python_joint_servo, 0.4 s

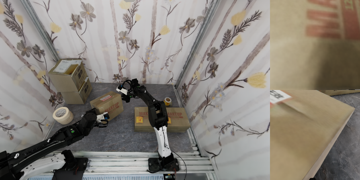R joints 22 128 110 -40 -51 -41, 439 19 153, 0 84 -53, 98 -11 -17, 0. L joints -44 57 36 -16 -38 49, 281 169 185, 88 -2 -47, -46 -25 -85, 64. Camera -111 -86 883, 67 -2 -75, 0 -100 3
right.servo_j([0.380, 2.236, 1.915, -0.705, -0.899, -0.717])
right.gripper.move(0.000)
left.servo_j([-0.773, 0.996, 0.624, -0.274, -0.658, 0.858])
left.gripper.move(0.064)

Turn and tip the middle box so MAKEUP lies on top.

right.servo_j([0.423, 2.151, 1.869, -0.750, -0.908, -0.543])
left.servo_j([-0.640, 1.037, 0.814, -0.439, -0.317, 0.887])
left.gripper.move(0.065)
